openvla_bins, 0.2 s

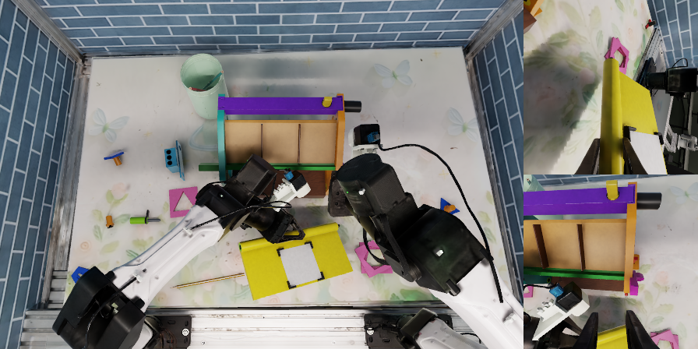R 150 4 608, -12 -37 92, 99 -4 12, 25. L 77 129 733, 76 43 49, 40 29 -87, 20. Camera 868, -2 -26 -97

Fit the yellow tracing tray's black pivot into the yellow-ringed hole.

113 151 98 137 98 122 71 114 113 108 101 111 110 0
